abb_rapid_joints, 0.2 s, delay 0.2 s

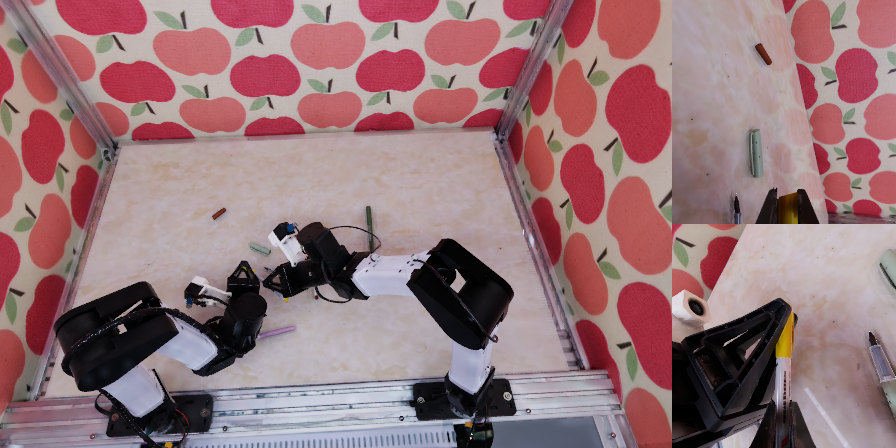R joints 47 104 51 15 -29 32, 248 87 81, 11 84 -54, 55 -50 -67, 9. L joints -54 96 14 57 -58 -97, 287 149 76, 97 9 -23, 25 -23 94, 13. Camera -137 -44 913, 53 -2 -84, -5 -100 -1
T_ROB_R: MoveAbsJ [47.5,104.1,51.4,15.2,-28.7,31.6], vmax, fine, tool0;
T_ROB_R: g_MoveTo 9.1;
T_ROB_L: MoveAbsJ [-54.5,96.3,14.5,56.7,-57.5,-96.9], vmax, fine, tool0;
T_ROB_L: g_MoveTo 12.7;

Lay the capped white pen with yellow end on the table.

T_ROB_R: MoveAbsJ [47.5,104.1,51.4,15.1,-28.2,31.4], vmax, fine, tool0;
T_ROB_R: g_MoveTo 0.0;
T_ROB_L: MoveAbsJ [-54.4,96.3,14.4,56.8,-57.5,-97.1], vmax, fine, tool0;
T_ROB_L: g_MoveTo 35.5;
